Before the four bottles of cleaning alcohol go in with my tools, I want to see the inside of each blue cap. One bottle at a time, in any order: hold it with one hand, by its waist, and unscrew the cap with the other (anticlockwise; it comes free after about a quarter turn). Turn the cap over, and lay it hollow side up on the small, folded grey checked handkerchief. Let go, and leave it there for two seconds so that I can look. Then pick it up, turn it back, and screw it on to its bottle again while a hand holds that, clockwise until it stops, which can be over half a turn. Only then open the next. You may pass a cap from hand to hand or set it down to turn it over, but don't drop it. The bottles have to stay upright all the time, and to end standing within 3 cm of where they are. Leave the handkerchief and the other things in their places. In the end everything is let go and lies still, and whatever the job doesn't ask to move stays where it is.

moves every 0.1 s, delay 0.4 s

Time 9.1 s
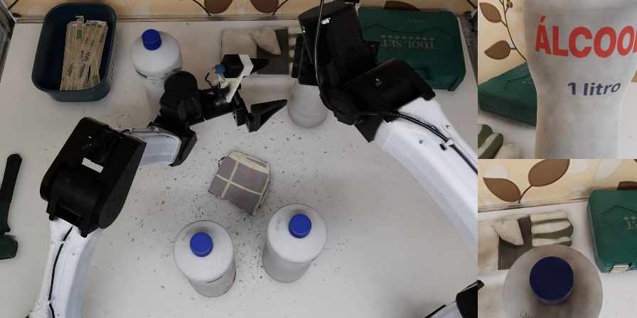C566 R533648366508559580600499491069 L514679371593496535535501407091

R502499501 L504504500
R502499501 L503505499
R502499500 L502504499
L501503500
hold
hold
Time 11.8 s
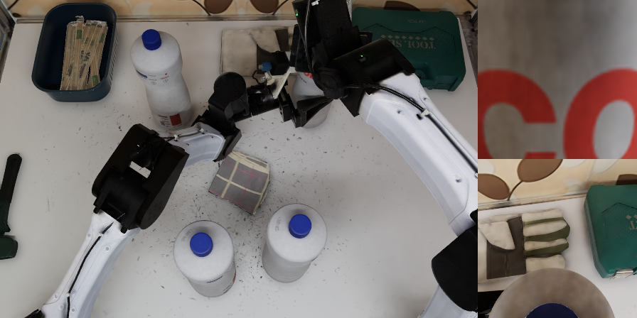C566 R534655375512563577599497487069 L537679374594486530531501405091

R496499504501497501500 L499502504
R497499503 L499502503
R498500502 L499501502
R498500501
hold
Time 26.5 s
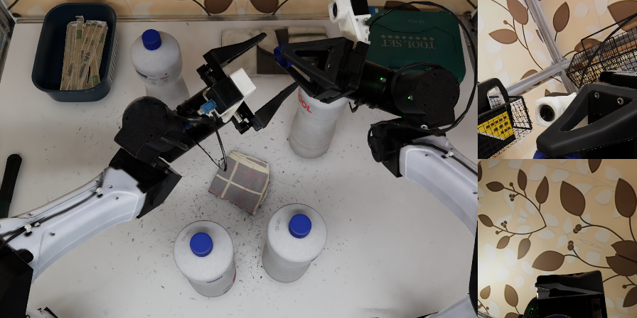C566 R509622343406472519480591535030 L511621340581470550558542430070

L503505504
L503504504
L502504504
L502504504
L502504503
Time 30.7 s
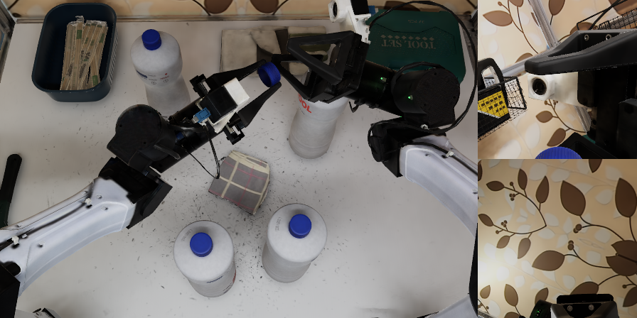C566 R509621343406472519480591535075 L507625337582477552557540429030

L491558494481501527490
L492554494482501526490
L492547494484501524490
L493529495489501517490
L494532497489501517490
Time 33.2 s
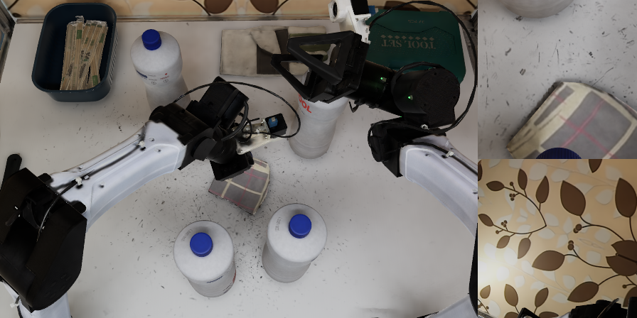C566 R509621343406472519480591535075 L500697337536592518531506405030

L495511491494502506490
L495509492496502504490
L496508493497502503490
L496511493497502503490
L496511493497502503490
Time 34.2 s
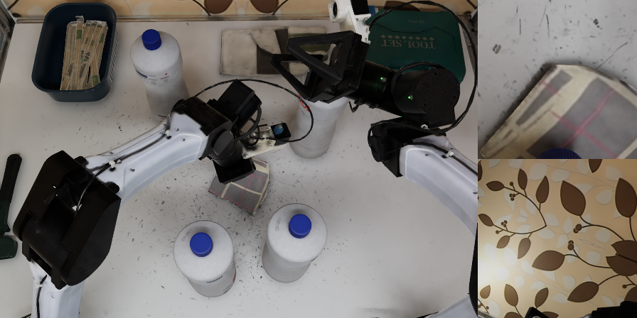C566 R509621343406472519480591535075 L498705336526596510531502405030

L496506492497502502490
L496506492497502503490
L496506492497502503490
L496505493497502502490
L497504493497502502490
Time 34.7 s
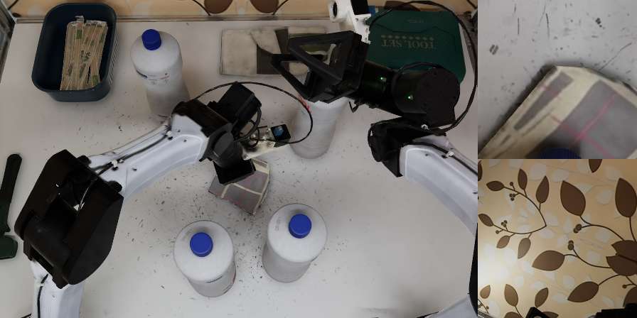C566 R509621343406472519480591535075 L499706336526596511531502405030

L498503494
L499502496
L500500498
hold
hold
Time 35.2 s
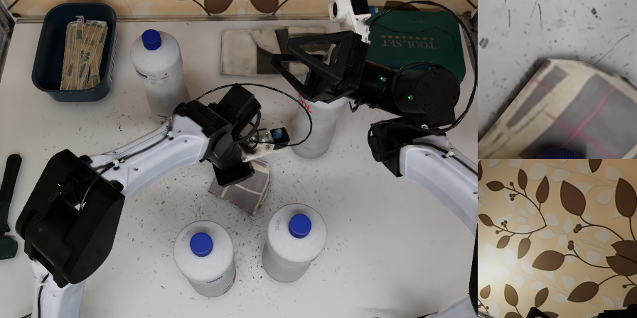C566 R509621343406472519480591535075 L498707335525597509530501405030

L502499500
L502499501
L501499501
L501499501
hold
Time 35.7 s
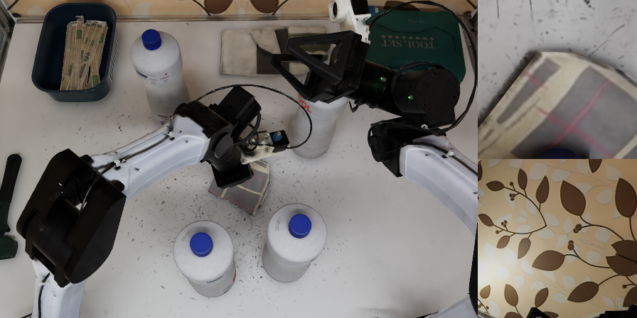C566 R509621343406472519480591535075 L497708334524597507529500404030

hold
hold
L501499501501500500540
L501499501501500500540
L501499501501500500528
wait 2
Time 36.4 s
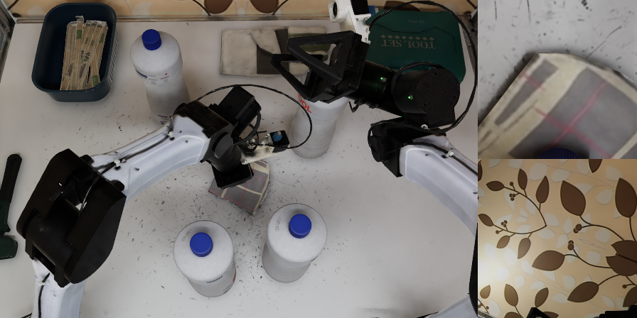C566 R509621343406472519480591535075 L497708334524597507529499404036

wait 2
L497490500
L494480500
L490464498
L487447498
L490449500
L492460501503499498500
L492478500
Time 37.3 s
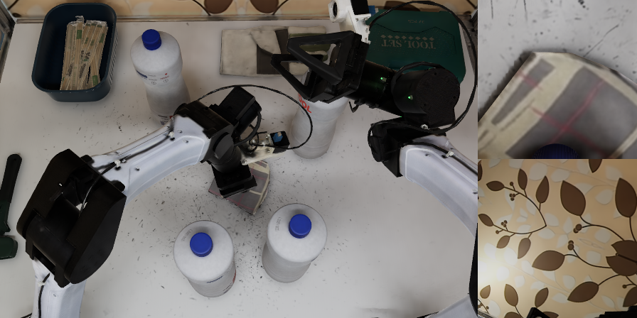C566 R509621343406472519480591535075 L497708333523597506529499404069

L493489498
L494490499
L494489500
L495489501
L497490501
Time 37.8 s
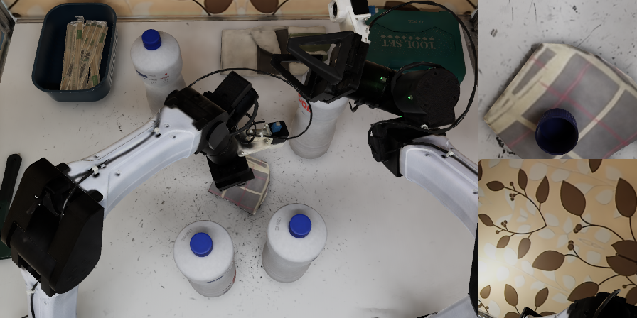C566 R509621343406472519480591535075 L496697333524597507528500404069

L499493501
L501498500
hold
hold
hold
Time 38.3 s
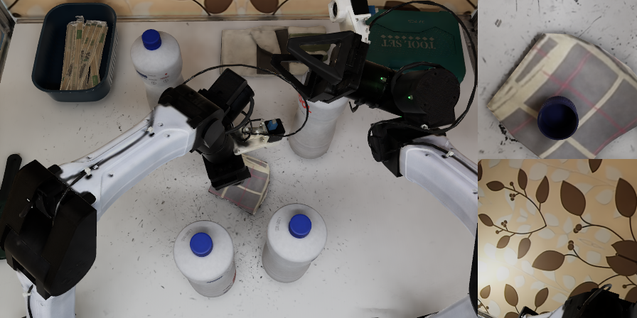C566 R509621343406472519480591535075 L494695333524597507529500404069

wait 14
L502513502
L504522502
L504529502
L502534499497500502500
L500527498497500502500
L501523498
L501520497
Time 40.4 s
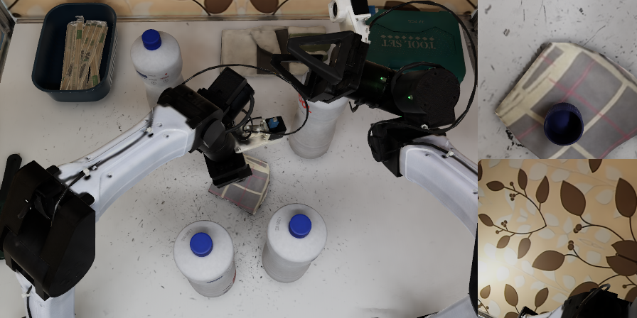C566 R509621343406472519480591535075 L496696335526596510529502404069

L501521497
L500522495
L500522495497500502500
L500521495498500502500
L500521495
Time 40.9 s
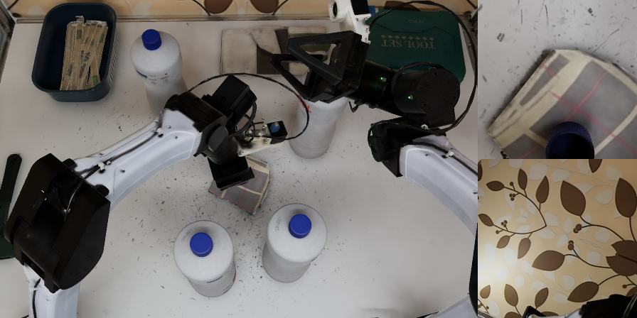C566 R509621343406472519480591535075 L497702336526596510529502404069

L499519494497499502500
L498516495497499502500
L497514494497499502500
L497512494497499502500
L497512494497499502500
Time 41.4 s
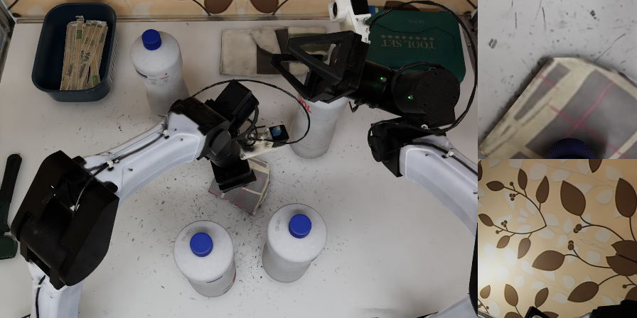C566 R509621343406472519480591535075 L498705336526596510528502404069

L496512493497499502500
L497511494497499502500
L498508496
L500503499
hold
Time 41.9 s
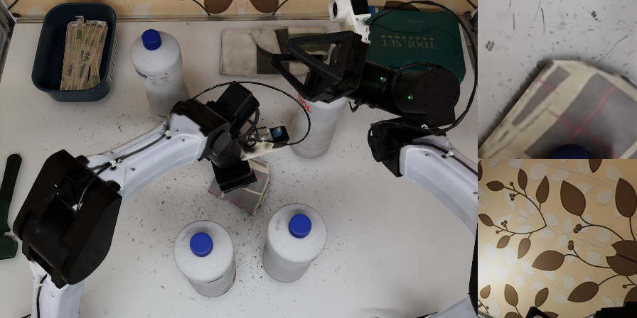C566 R509621343406472519480591535075 L498707336526596509528501404069

hold
hold
L500499500500500500460
L500499500500500500460
L500499500500500500462
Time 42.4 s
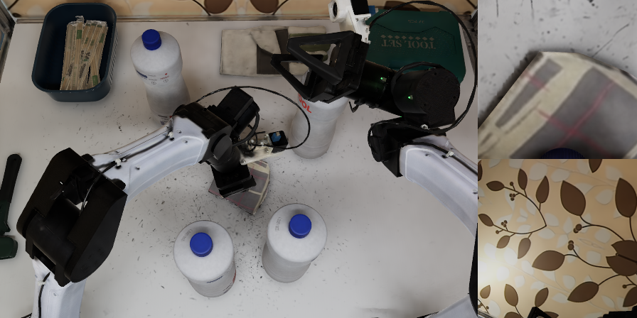C566 R509621343406472519480591535075 L497709334524597507529500404069

L500499500500500500483
L500499500500500500484
L500499500501500500485
L500499500500500500485
L500486500
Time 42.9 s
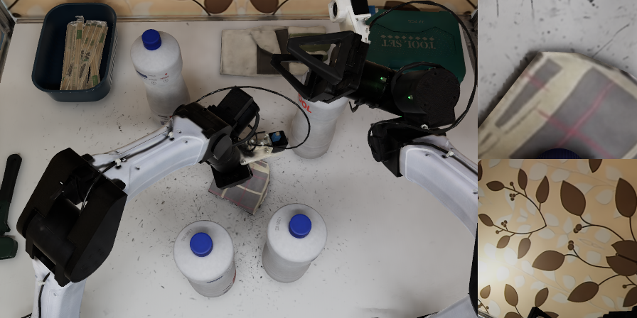C566 R509621343406472519480591535075 L497709334524597507529500404030

L500474500
L500460502504500496490
L501448505508501491490
L500439505513501485490
L500435505516501480490
L500436508518502477490
L502436513519502476490
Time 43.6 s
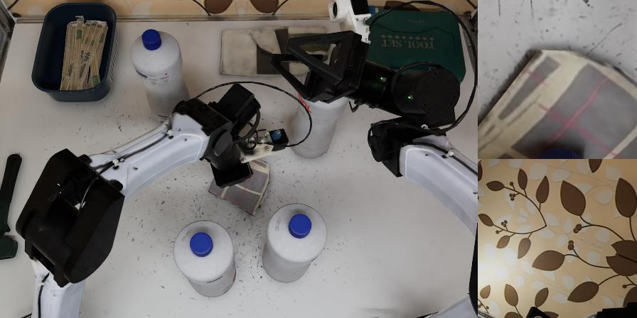C566 R509621343406472519480591535075 L497705334524597507529500404030

L504435515521503475490
L505432515522503474490
L505430514522504473490
L506427515523504473490
L506426514524504473490
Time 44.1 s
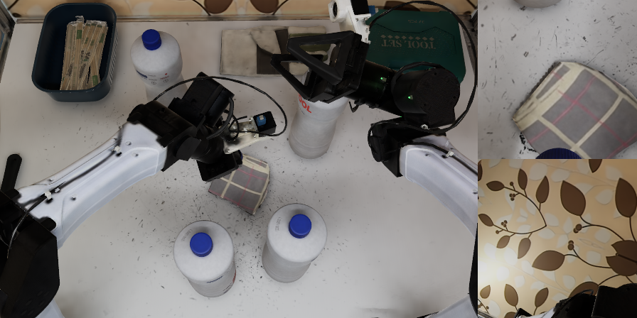C566 R509621343406472519480591535075 L495686335542588523531510406030

L506426513524504473490
L505425511524504473490
L504424512524503472490
L504424510524503472490
L504423509525502472490
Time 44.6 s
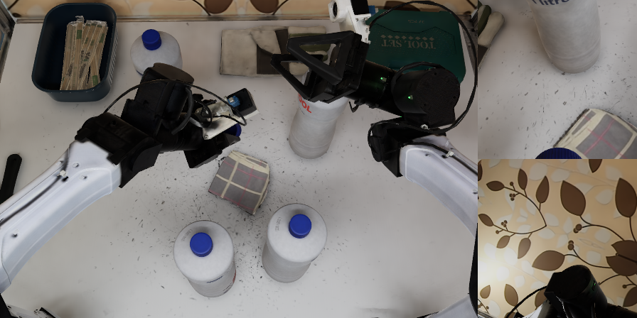C566 R509621343406472519480591535075 L494664339565563541535523409030

L504423507525502472490
L503423506526502472490
L503424504526502472490
L503426502526502471490
L505431500526502472490
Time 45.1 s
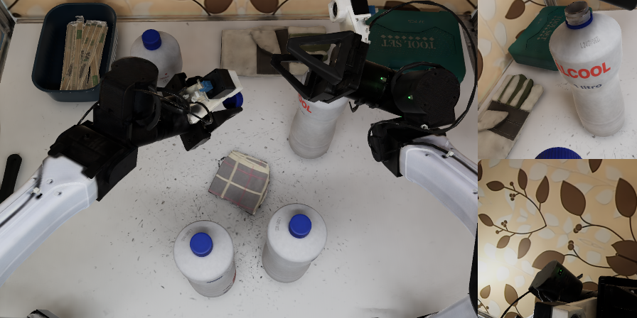C566 R509621343406472519480591535075 L495648342578536551541531414030

L506439500525501473490
L510452498522501476490
L512461496520500478490
L507468494516500484490
L499472496512498488490
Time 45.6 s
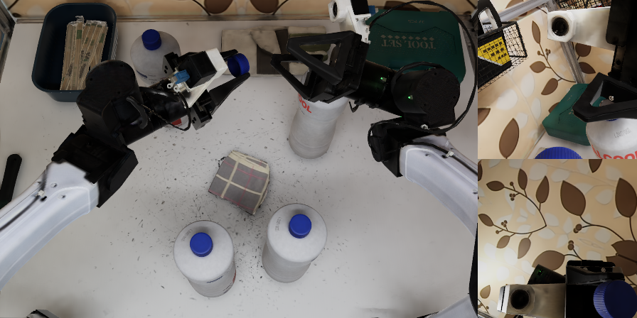C566 R509621343406472519480591535075 L498629345584499554551538423030

L493476498508497492490
L493482499506497494490
L494487500504497496490
L494488500504498496490
L495491500503498497490
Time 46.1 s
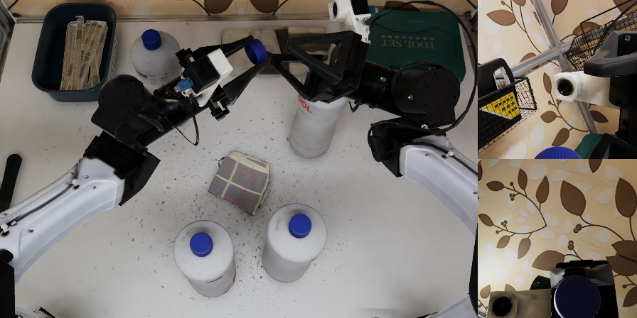C566 R509621343406472519480591535075 L503622345584477550555541427030

L496494499502499498490
L498497499
hold
hold
hold
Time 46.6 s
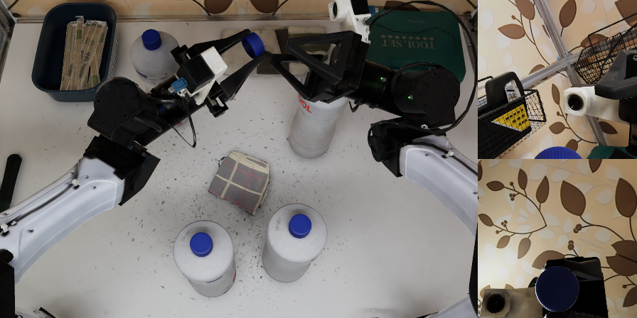C566 R509621343406472519480591535075 L502618344582472550557542430030

L509502498
L516504497
L516504498
L518506500
L516507503
L516506504
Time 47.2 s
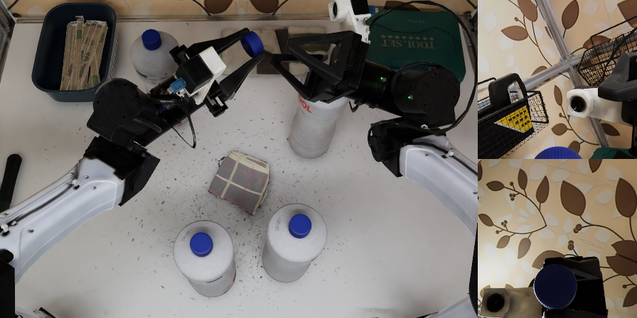C566 R509621343406472519480591535075 L503618344581471550558541430030

L513501503
L511498503503499500490
L510496502504499500490
L512497502503499500490
L511498502503499500490
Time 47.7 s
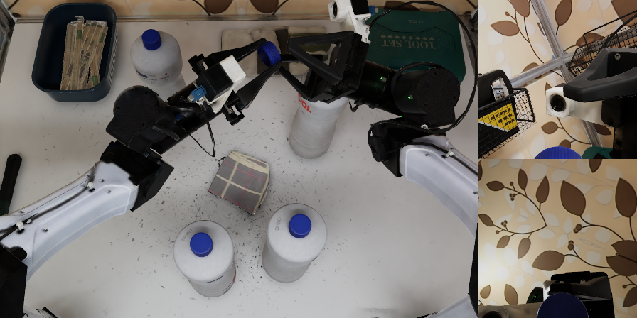C566 R509621343406472519480591535075 L508621343582472550558539428030

L511498502
L510498502503499500490
L509497502503500500490
L507496503503500500490
L505495503503500500490
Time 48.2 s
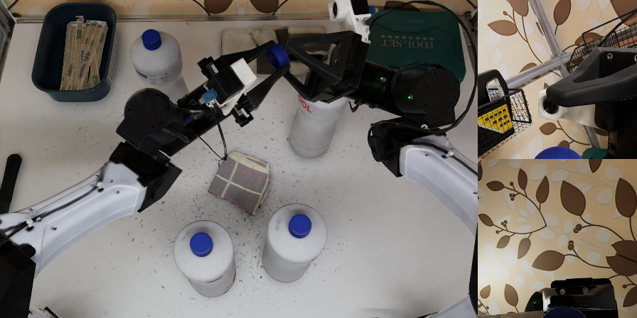C566 R509621343406472519480591535075 L511622343581472551558539429030

L505495503503500501490
L505496503503500501490
L505496502
L504499502
L503502501
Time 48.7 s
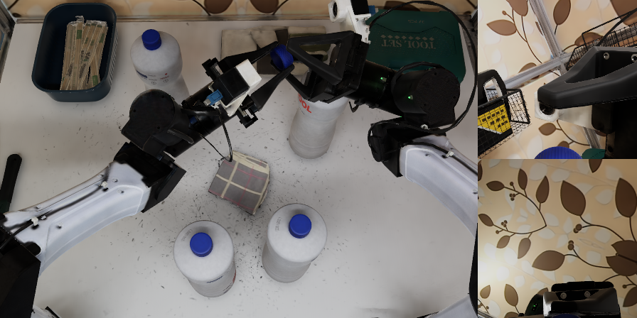C566 R509621343406472519480591535075 L512622343581472551558539429030

L502502500
L502501499
hold
hold
hold
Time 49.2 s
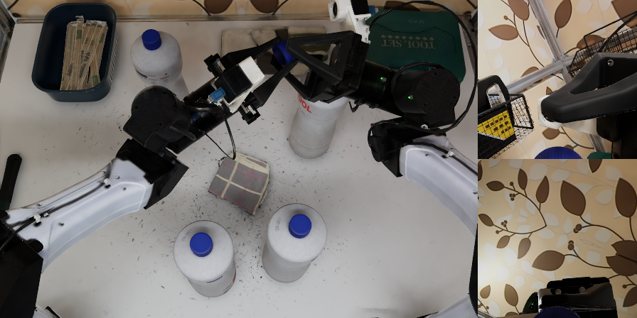C566 R509621343406472519480591535075 L513621344581471551559542430030

hold
R500501500500500500460
R500500500500500500460
R500500500500500500460
R500501500500500500478
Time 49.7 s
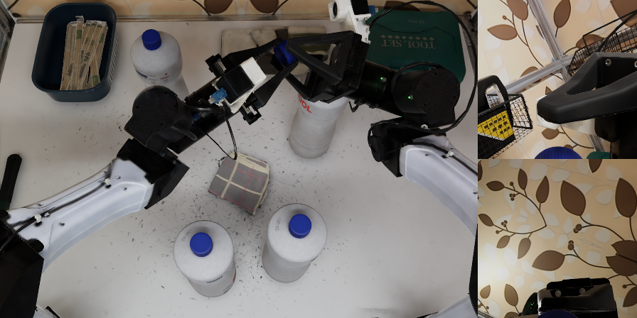C566 R509621343406472519480591535075 L513621343581471551558542430030

R500500500500500500484
R500500500500500500484
R500500500500500500484
hold
hold
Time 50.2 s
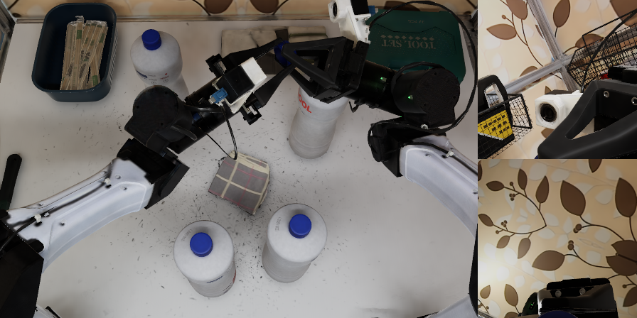C566 R509621343406472519480591535030 L513621343581471551558542430030

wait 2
L499500500500500500540
L500500500500500500540
L500501500500500500540
L499500500500500500523
L500500500500500500516
L500500500500500500506
hold
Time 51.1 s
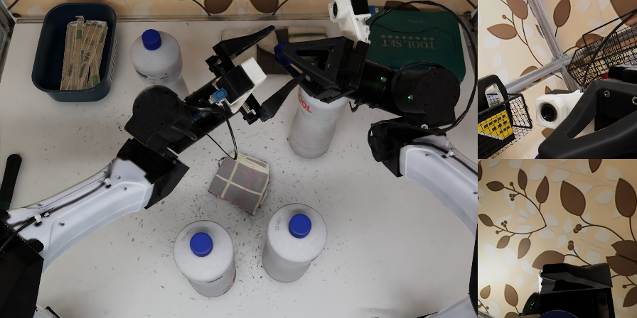C566 R509621343406472519480591535030 L513621343581471551558542430074

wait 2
L487501491
L476502482
L477502482
R503502500504499496490 L475498483501501498500
R506504501508498492490 L476500486500502498500
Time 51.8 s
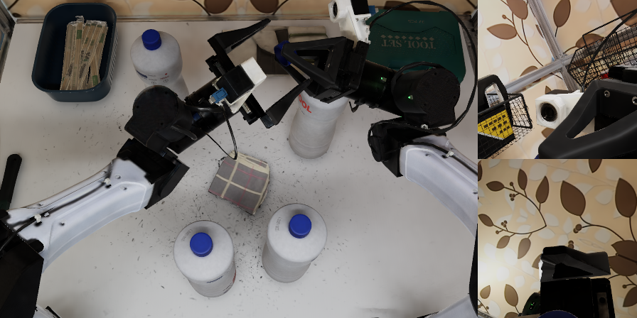C566 R509621343406472519480591535030 L513622343581471551558542430090

R511507502513498487490 L476514488496504499500
R515509504517498483490 L479518490495506500500
R518513505518497480490 L484520493494509499500
R519514503520496479490 L488523495493510500500
R521516501520495478490 L492528498492511500500
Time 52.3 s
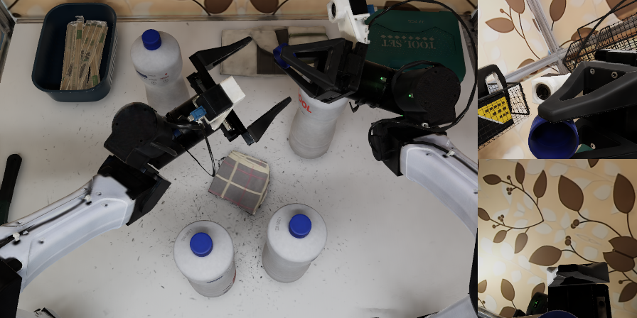C566 R510622343405475516482591539030 L506626338582475551557541429090

R522519500520495478490 L496537502490512501500
R524523500519494478490 L500545505488513502500
R526528499518494478490 L501546506487513502500
R529533499517494476490 L502543506488514502500
R534540500518493475490 L503540507489514501500
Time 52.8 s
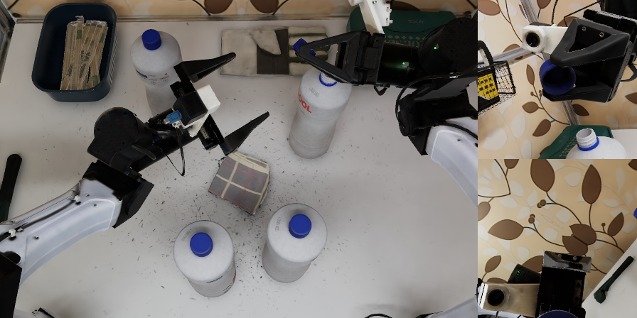C566 R517625346401493511501580560030 L501634338587479545550536421090

R537546498518493472490 L505536509490514501500
R541546495519492470490 L507533509490513500500
R542543491521491469490 L509531509491513500500
R542540488522490469490 L510531510491513500500
R538539486521489470490 L511531511491512500500
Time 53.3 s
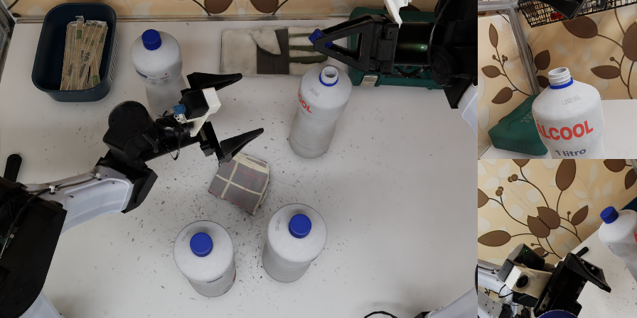C566 R523626351401509510514562577030 L502655343593491535536522409090

R532536486517489473490 L510529510491511500500
R520528486509491482490 L507520505494508500500
R514522491507493486490 L507516504495506500500
R512519496506494489490 L507513504496505499500
R511516499506495490490 L509514506495505499500
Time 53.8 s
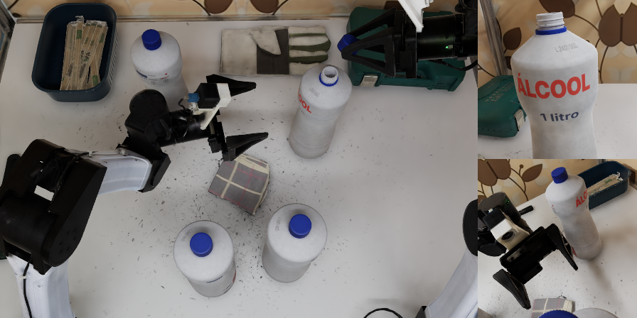C566 R536635354408536514526529592030 L506669349598496521521510403090

R509512499504496493490 L507513503495504500500
R508511500502497495490 L507510502496503500500
R507509500500498497490 L507507501497503499500
R506508500499498498490 L508509501497503499500
R505508500499498499490 L509511500497502500500
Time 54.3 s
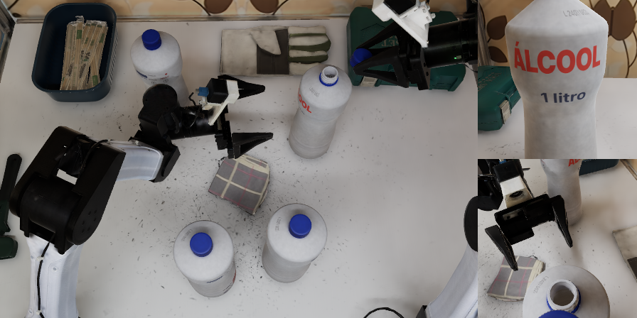C566 R541641353415551515522507597030 L509676352599497514514504401090

R505510500498498500490 L508510500497502500500
R505511500498498500490 L509507501498502499500
R504510500496499500490 L506506501
R503510500495499501490 L504507500
R502509499494500502490 L502505499
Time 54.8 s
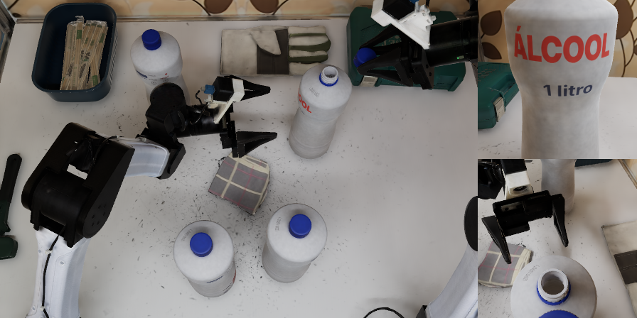C566 R542642354418555517518497598030 L512678353599497512512502401090

R502509498494500502490 L501503499
R502508498494500502490 L501503499
R501508498494500502490 L501503499
R500506499495500502490 L501503499
R499501498498500502490 L501502500
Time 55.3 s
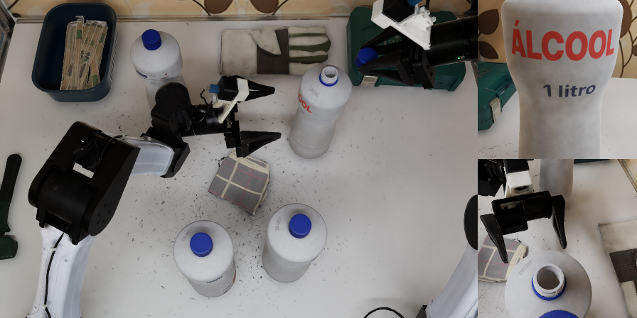C566 R543642354419556517517495598030 L514679353599497511511501401090

R499497498
R499496499
R499497499
R499497498
R499498499
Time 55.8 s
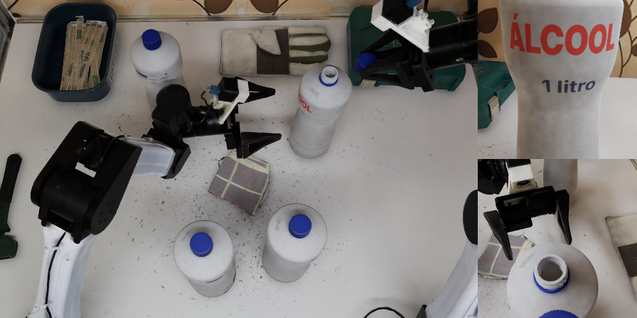C566 R544645354419556514517500598030 L514680353599496510510500401090

R499498499
R500497499
R500497499
R500497499
R500497499
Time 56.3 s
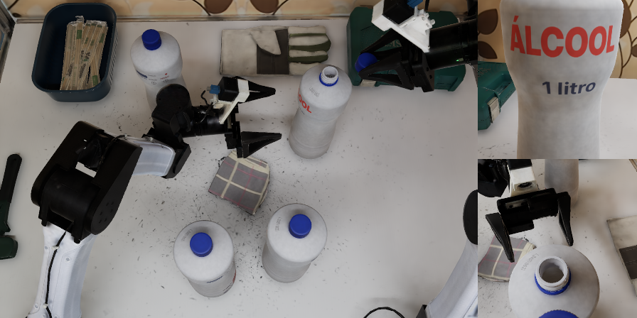C566 R544645354418555514517501598030 L514679353599496510510500401090

R500497500 L515500501500500498500
R500496500 L529500502500500496500
R500497500 L532501502500500496500
R500498500 L532500503499499496500
L526498507499497496500
L524496510499495495500
L518498509499495496500
